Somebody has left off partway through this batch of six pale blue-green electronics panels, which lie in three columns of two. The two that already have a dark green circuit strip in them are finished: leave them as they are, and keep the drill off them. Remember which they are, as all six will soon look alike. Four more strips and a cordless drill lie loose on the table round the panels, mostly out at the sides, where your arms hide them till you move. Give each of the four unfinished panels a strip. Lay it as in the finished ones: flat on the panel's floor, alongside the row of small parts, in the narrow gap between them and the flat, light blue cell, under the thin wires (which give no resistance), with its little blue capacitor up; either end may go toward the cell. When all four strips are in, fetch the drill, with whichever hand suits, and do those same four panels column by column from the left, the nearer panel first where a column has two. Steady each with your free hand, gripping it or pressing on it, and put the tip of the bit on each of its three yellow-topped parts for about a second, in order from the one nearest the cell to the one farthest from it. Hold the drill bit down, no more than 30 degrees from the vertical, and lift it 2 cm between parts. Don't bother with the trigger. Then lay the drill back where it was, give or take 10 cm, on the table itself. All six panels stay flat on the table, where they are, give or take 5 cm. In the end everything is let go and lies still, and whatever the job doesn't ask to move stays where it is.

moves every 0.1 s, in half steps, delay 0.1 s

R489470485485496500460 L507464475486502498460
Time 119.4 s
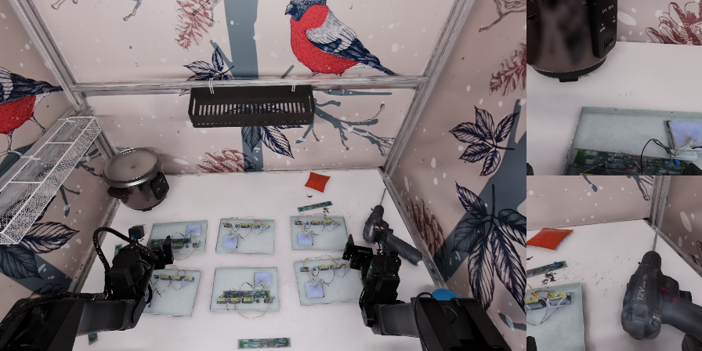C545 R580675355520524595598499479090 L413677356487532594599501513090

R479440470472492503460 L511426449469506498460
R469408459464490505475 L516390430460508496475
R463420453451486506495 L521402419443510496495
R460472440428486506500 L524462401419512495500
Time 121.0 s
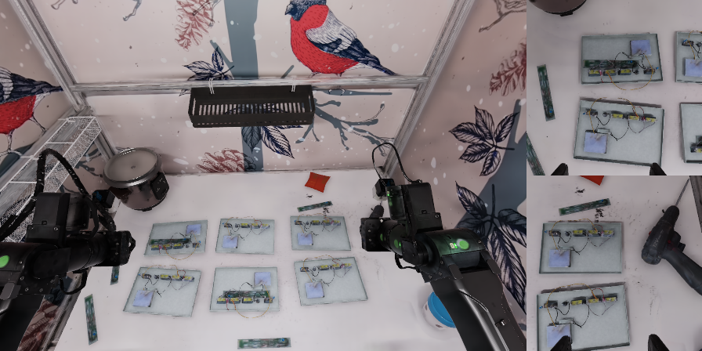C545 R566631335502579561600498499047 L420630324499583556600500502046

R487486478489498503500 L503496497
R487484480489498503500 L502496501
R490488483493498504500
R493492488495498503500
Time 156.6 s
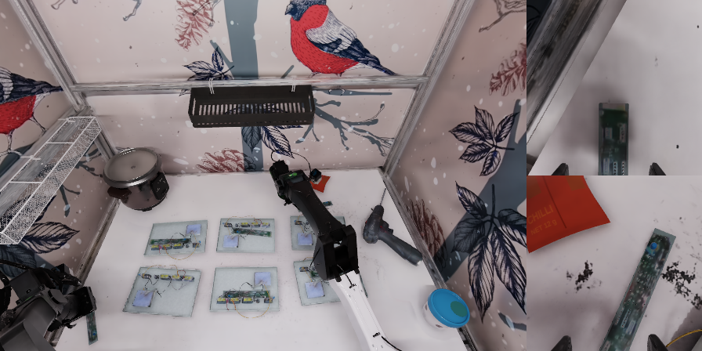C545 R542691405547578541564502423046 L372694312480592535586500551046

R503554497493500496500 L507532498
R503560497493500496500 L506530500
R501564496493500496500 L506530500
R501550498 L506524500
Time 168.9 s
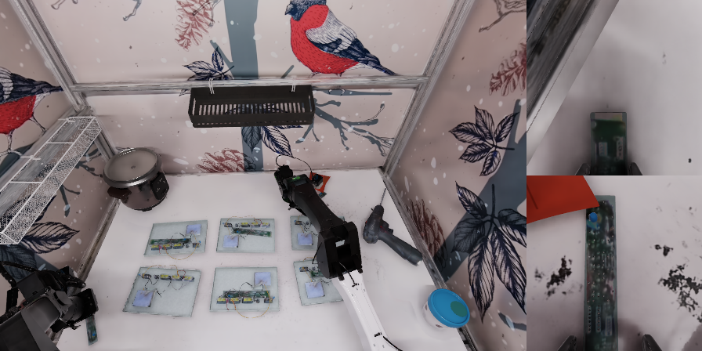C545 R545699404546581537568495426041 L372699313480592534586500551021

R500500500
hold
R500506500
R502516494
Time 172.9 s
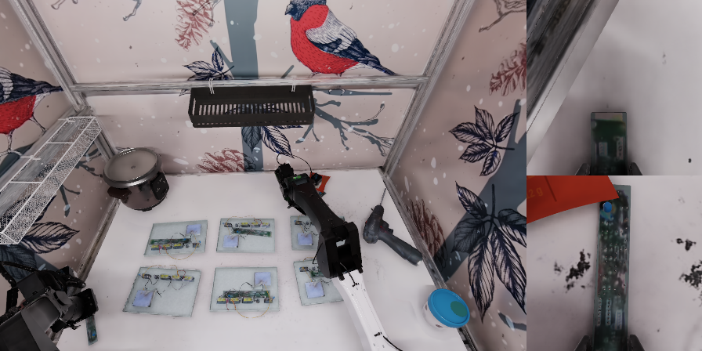C545 R542699406539584539569501428021 L372699313480592534586500551021

R506504493
R506504493
R505500495
R505496495
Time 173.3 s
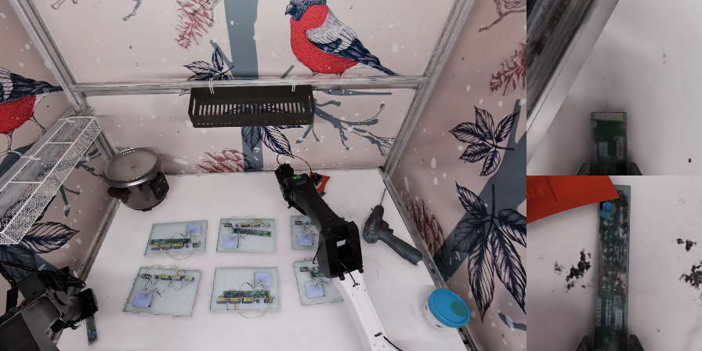C545 R542699406539584539570501428021 L372699313480592534586500551021

R505496495
R503496497
hold
hold
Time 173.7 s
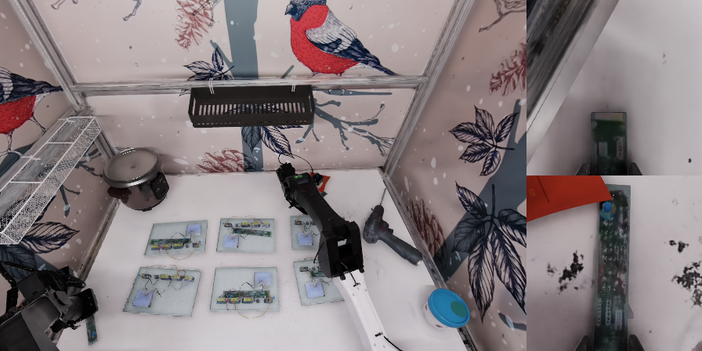C545 R543699405539585537569500428021 L372699313480592534586500551021

R497498503
R497498503
hold
hold
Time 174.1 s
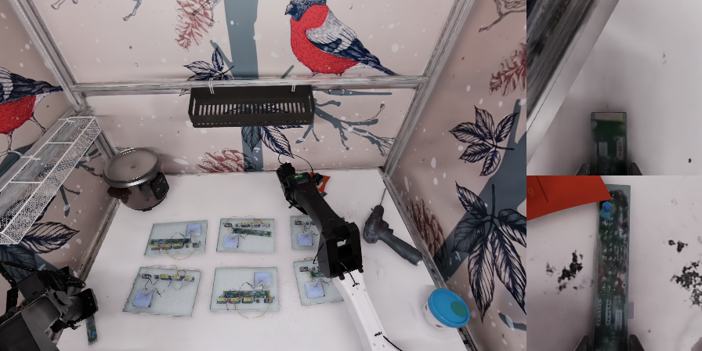C545 R543699405539585536569499428021 L372699313480592534586500551021

hold
R499496498504504499490 L500470500
R499494496506508500490 L500440500
R502492494506510502490 L499432502
R503488490505514503490 L499422502
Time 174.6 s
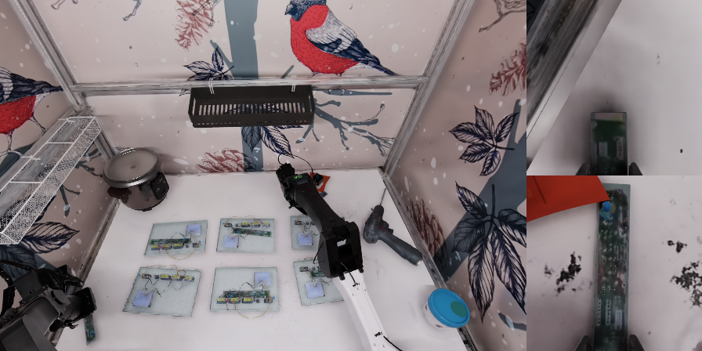C545 R543699405540584537568500427021 L371691314478591536586501551021

R504488486503518503490 L508428494495500495490
R504486485504516501490 L511442490494500492490
R503476490506512502490 L509464490494500492490
R499466498508506502490 L511490488494502492490
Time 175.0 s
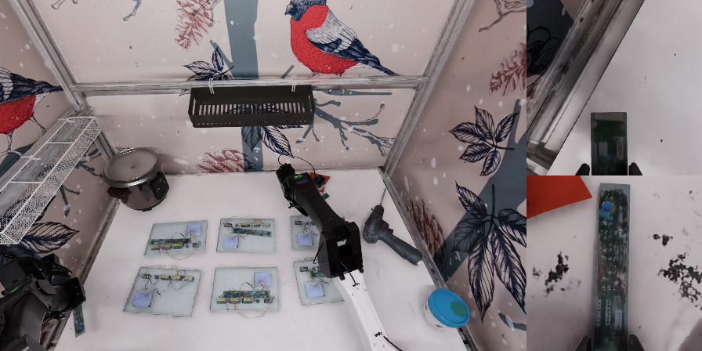C545 R544699404541584535563502422021 L370681314477590536586501551021

R496434501514504504490 L528504495495518495490
R495404503517504506490 L538502504499532498490
R495404505517502506490 L533500507501530498490
R495378505521502507490 L544504507499538498490
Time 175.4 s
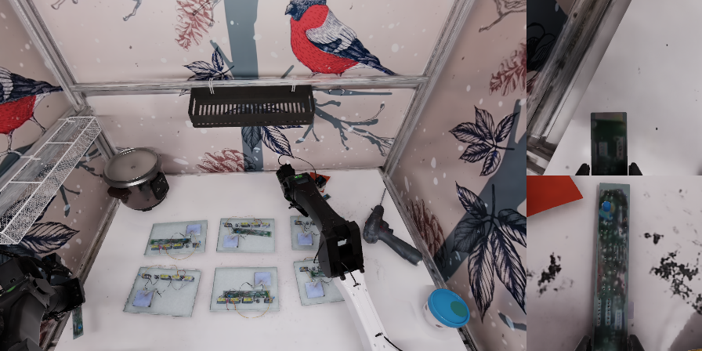C545 R545697403541584534562501421021 L373680313480591536590502544021

R496360501525502508490 L554508508499544496490
R498372501523502508490 L548508506499538496490
R498396499519498505490 L552508507499542496490
R498428501515494504490 L556508508501546496490
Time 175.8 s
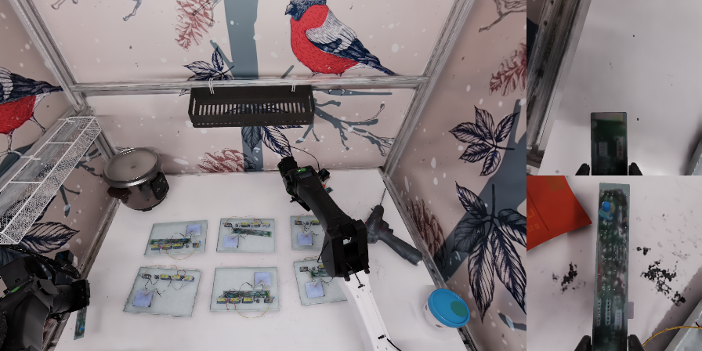C545 R545685403540583539562508422021 L378680314485591539596503528021

R498454499512490501490 L565508511501554496490
R497454505514486502490 L568508509501558496490
R495442511517484505490 L568506509501558496490
R494430517519482505490 L570506510501560496490
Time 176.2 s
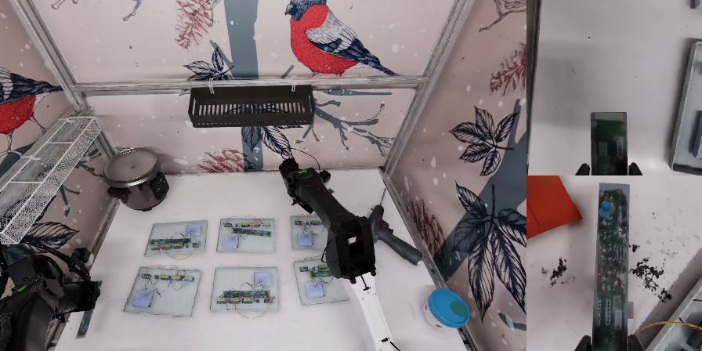C545 R546688399540584538565503424021 L385680316494591542600505503021

R493426519521480506490 L570508508499560496490
R494430517519478505490 L570506508501560496490
R496436514517474505490 L571506506501558496490
R498436514517474505490 L571506506501558496490
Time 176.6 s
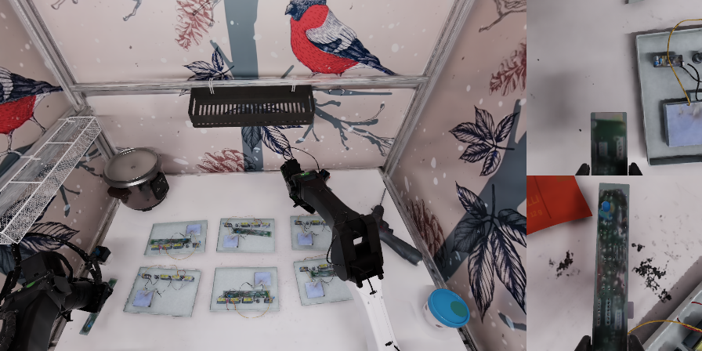C545 R545687399536583542572504431021 L393681318504591542597507476021

R501436513520472503490 L571506506499558496490
R500434515520470503490 L569506504499558496490
R498432514520466503490 L567504505500558494490
R498432516522464504490 L566504507500558494490
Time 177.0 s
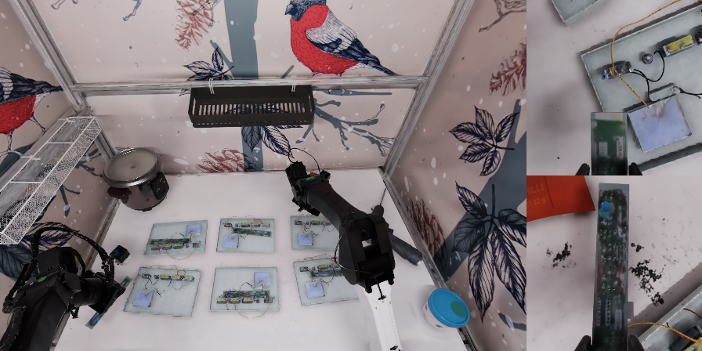C545 R547686397531584546581502441021 L402681319514591540586509450021

R498432514522460504490 L566500507500558494490
R499432512520458503490 L565496511501558496490
R498430514522454504490 L563492512501558496490
R497430512522450502490 L563494510502556494490
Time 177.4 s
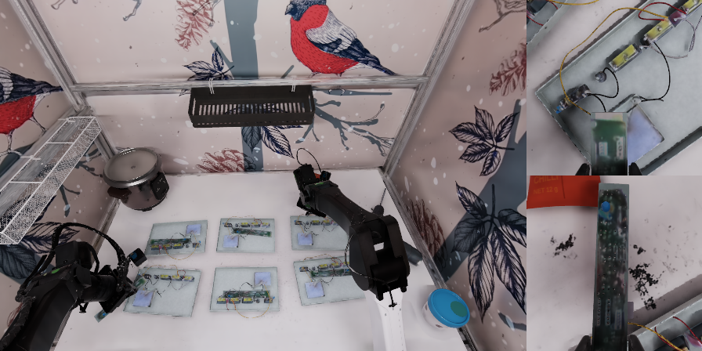C545 R549686395522584550590502456021 L410682321523591534568510428021

R497432510522444502490 L562496508500556494490
R496432509522442502490 L563496506500556494490
R496432509522440502490 L563496506500556494490
R494432509522440502490 L563494506500556494490
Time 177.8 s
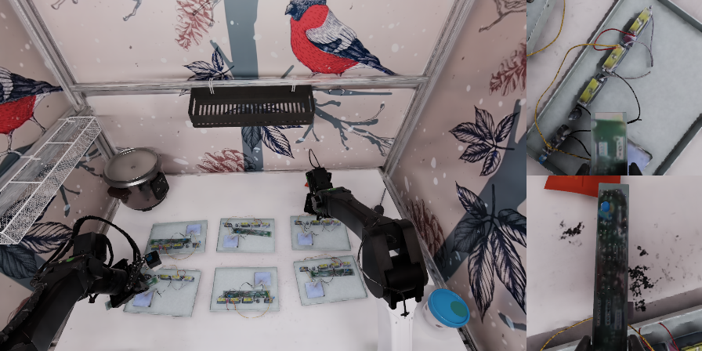C545 R551685392510584553598501479021 L418682323530592527546511412021

R492434506523438500490 L565496505498556493490
R491436504523438500490 L565496503498556493490
R491438502523436500490 L564496500498556493490
R492438500523436500490 L562496500495556495490
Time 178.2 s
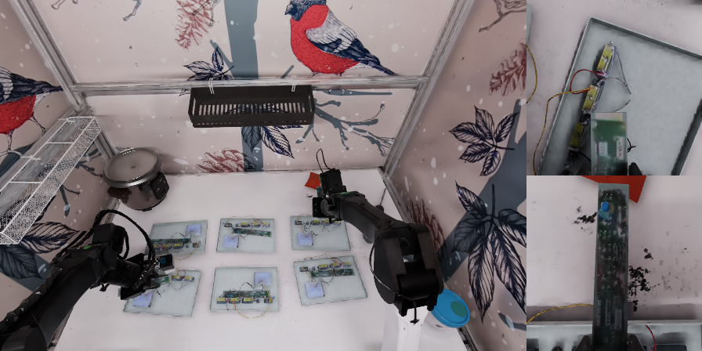C545 R553685390497584554600500505021 L426682325534592519519513403021

R492438500522436502490 L562502500495556495490
R491440496522436502490 L563506498495554495490
R489442493522436502490 L548534492493542494490
R491446487521436499490 L536558491493530494490
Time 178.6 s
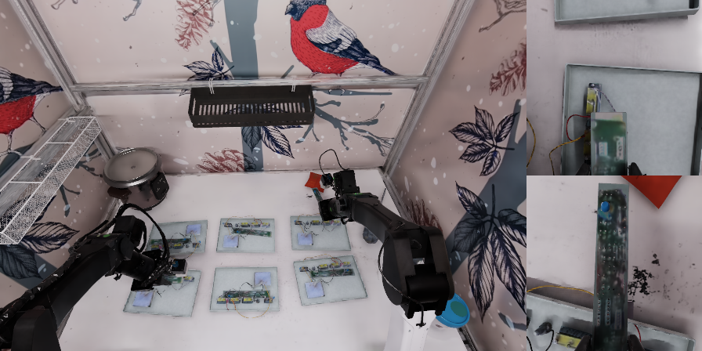C545 R556684389483583553595499531021 L434683326537593509493513401021

R489450485521436499490 L520550493494518492490
R490452481518434501490 L517534490496510493490
R490454481516434500490 L514512493498506493490
R490454481516434500490 L515504491496504493490
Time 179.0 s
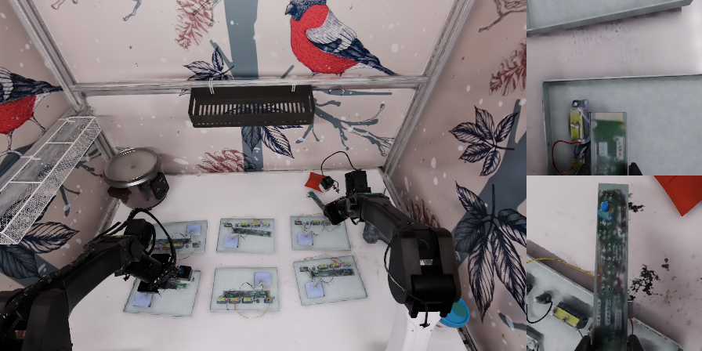C545 R558684386471583547583498555021 L435689327537593507487513402021

R489456485518434501490 L516504488494504492490
R490466483516434500490 L514504485492504492490
R491480479512436501490 L512504487492504492490
R492490475508436500490 L510506486493502494490
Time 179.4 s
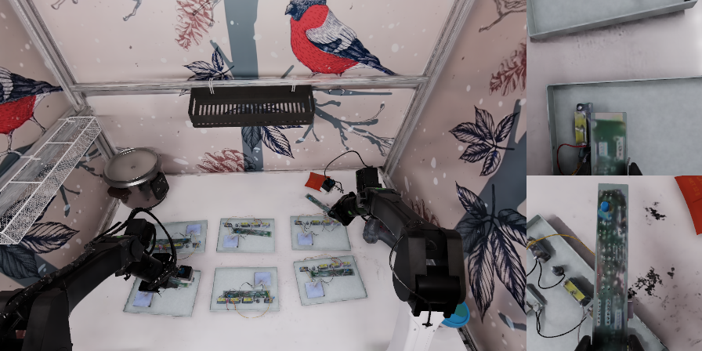C545 R559681384461582541565492576021 L436689327539592507486513402021

R493492473506436502490 L505504487493500496490
R493488471508436502490 L503502490
R494488469507436504490 L502500494
R494490467505436503490
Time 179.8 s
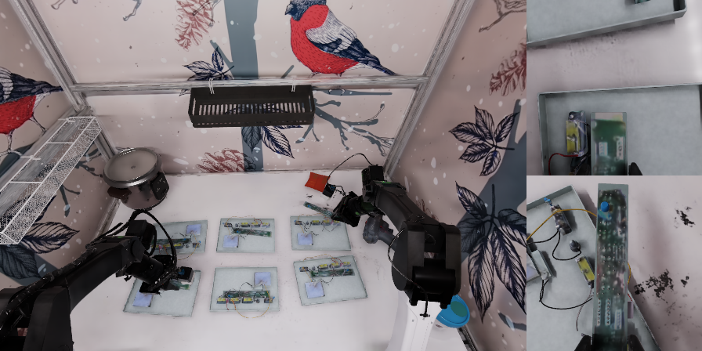C545 R561682382454584530541490591021 L437689325541591504486511402021

R494496467505438503490
R493502465505438503490
R490508466502454507490
R488510474502468509490
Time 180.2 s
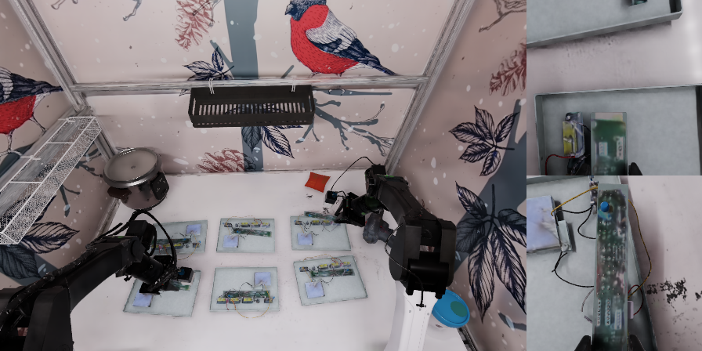C545 R563685379451585517515489598021 L437690325541591504486511402021

R487508480504480509490
R487502488504486509490
R486504490503490511490
R486508490501492511490
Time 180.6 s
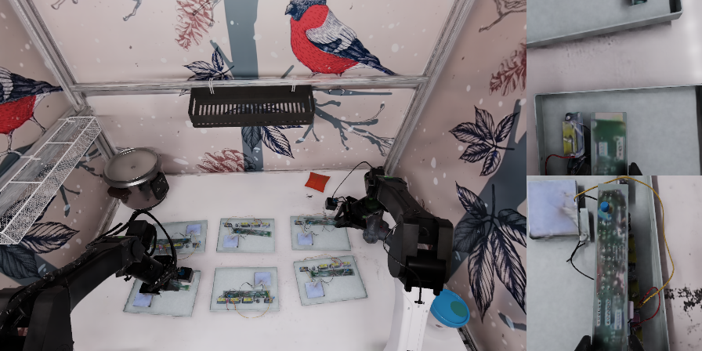C545 R563688378450586514507488599021 L437690325541591504486511402021

R488512491501492511490
R487510493501494511490
R487504495501496511490
R487498495501498511490
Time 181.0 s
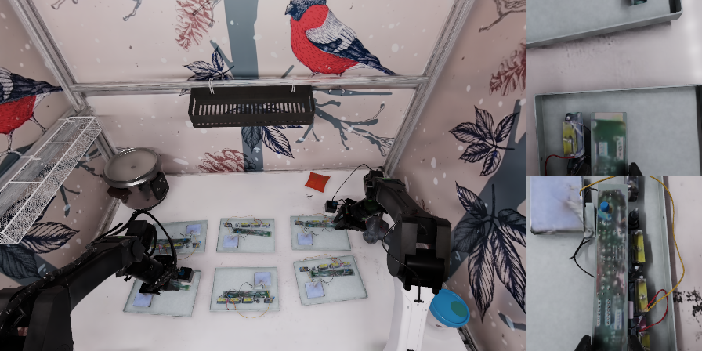C545 R563690377450586512505489599021 L437690325541591504486511402021

R487494495501498511490
R487494495501498511490
R487494495501498511490
R487494495501498511490
R489492495502498509490
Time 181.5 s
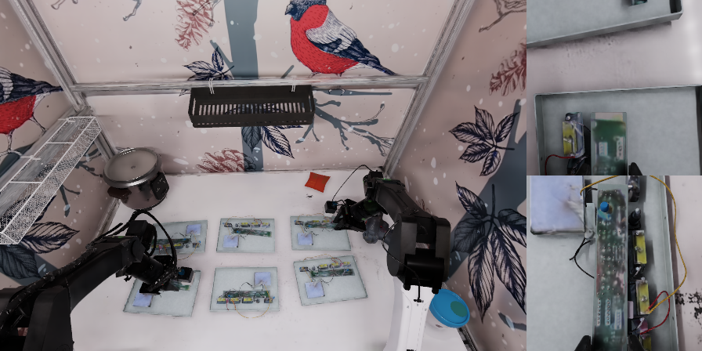C545 R562691377449585512505489599021 L437690325541591504486510402021

R492492498502498507490
R496492499
R499492502
R500494500
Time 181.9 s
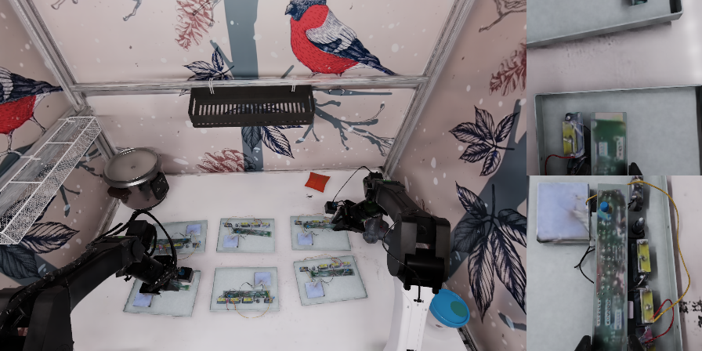C545 R561690376446583512504489599021 L437690325541591504486510402021

R502494501
R502494501
R500494500
R502494501
R500494500
R500494500
R500494500
R502494501
R502494501
R500494500
R500494500
R502494501
R500496500
hold
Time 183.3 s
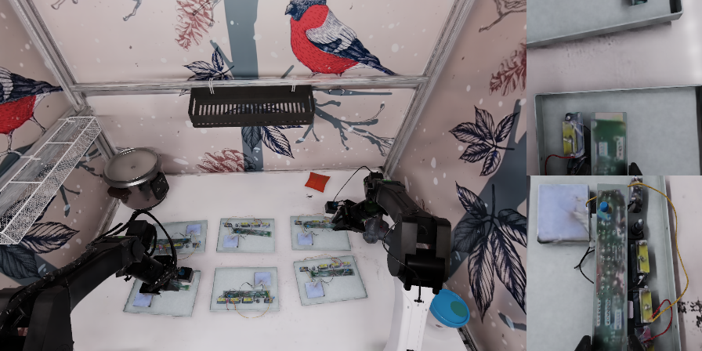C545 R561690377446583512504488599021 L437690325541591504486510402021

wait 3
R504504499500504500490 L499506502502502501490
R509508496 L501512504
R509522498 L501522504
R508530502 L502530501
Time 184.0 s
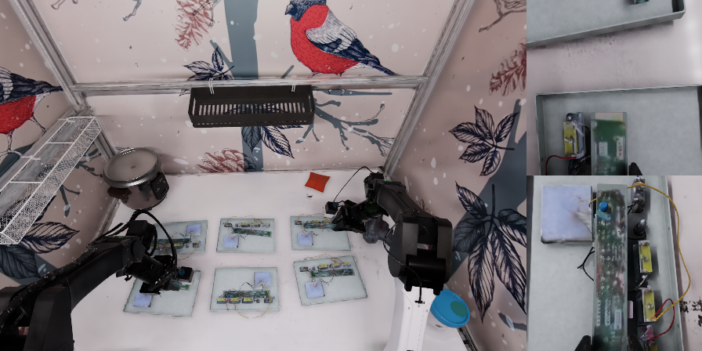C545 R562690375446583512505488599021 L437690326541591504486511402021

R505536505 L501532498
R502530507 L500528494
R503528511 L498524499
R502528515 L499520502
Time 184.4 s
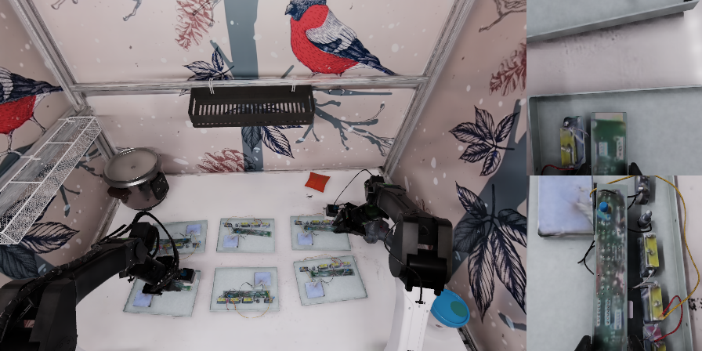C545 R562692376446583514505487599021 L437694327541591505485511402021

R502532517 L501522504
R502532515 L499518502
R503538513 L500518500
R502546509 L499518498
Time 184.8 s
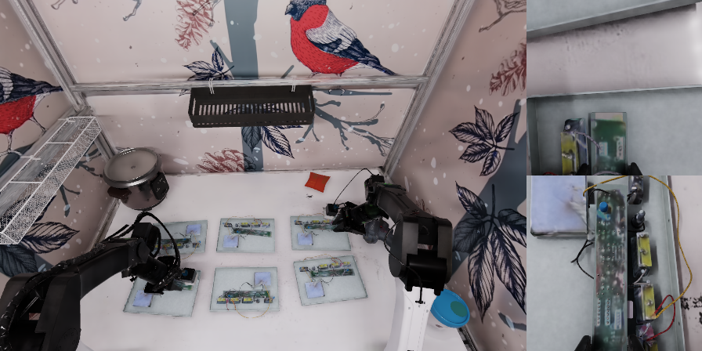C545 R562692377446583515505485599021 L437696328540591504485511402021

R502546507494504500490 L499518496
R501544504494504500490 L500516494
R501542502494504500490 L500512494
R500542500492502500490 L500510494
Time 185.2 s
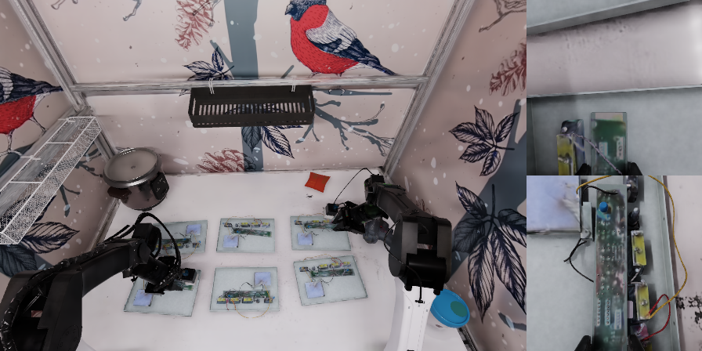C545 R563693378446583516505484599021 L437697328540591505485512402021

R501542498492502500490 L500510492
R501542498491502502490 L500508492
R501536498492502500490 L500508492
R501522498 L500508492
